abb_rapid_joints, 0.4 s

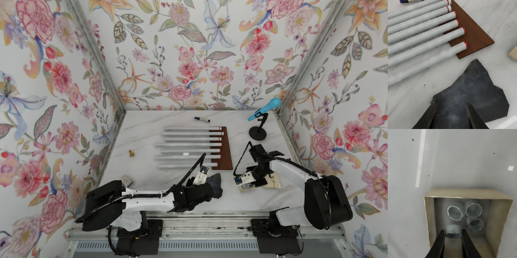R joints 13 81 44 -53 -7 -90, 201 -232 36, -3 13 -99, 97 24 0, 20. L joints -74 78 37 -10 -36 -33, 187 24 95, 71 -31 -63, -45 -89 -6, 37. Camera -133 63 887, 63 0 -77, -1 -100 0
T_ROB_R: MoveAbsJ [13.4,80.8,44.1,-53.0,-7.2,-89.7], vmax, fine, tool0;
T_ROB_R: g_MoveTo 20.1;
T_ROB_L: MoveAbsJ [-74.3,78.1,36.9,-9.8,-36.5,-32.8], vmax, fine, tool0;
T_ROB_L: g_MoveTo 37.0;

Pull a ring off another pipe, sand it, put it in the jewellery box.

T_ROB_R: MoveAbsJ [13.3,81.0,45.6,-54.1,-7.4,-90.4], vmax, fine, tool0;
T_ROB_R: g_MoveTo 35.1;
T_ROB_L: MoveAbsJ [-53.4,81.2,39.2,-0.4,-7.4,-3.0], vmax, fine, tool0;
T_ROB_L: g_MoveTo 37.3;
